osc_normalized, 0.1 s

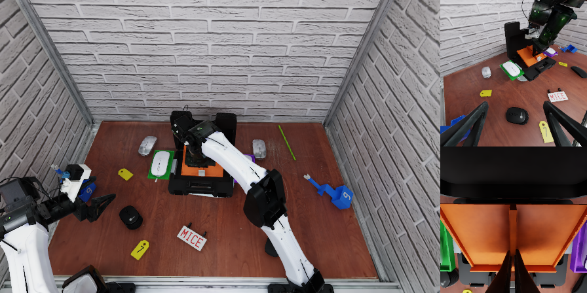R 405 10 144, 33 -2 -94, -5 -100 0, 6. L 240 293 245, 72 -56 -41, -62 -78 -1, 91. Camera -119 -43 881, 63 -1 -77, 0 -100 2

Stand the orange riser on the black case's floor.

[0.003, 0.003, -0.022, 0.013, -0.017, -0.009, 1.00, 0.000, 0.000, 0.000, 0.000, 0.000, 0.000, -1.00]
